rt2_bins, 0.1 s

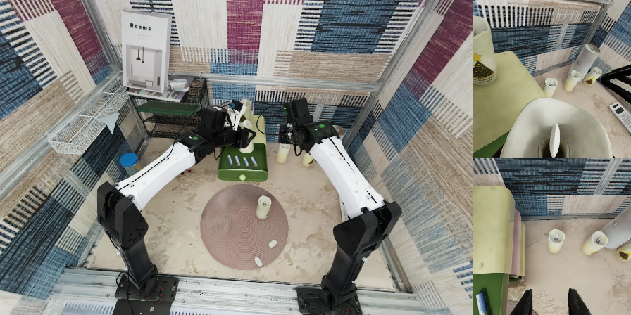R 475 -167 318, 76 -8 -65, -6 -100 4, 33. L 453 -3 332, 67 -63 -38, -59 -77 25, 52. Camera -99 6 817, 66 3 -75, 7 -100 1

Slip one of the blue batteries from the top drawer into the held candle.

0 125 146 127 131 130 141 168 108 136 128 118 151 126 225
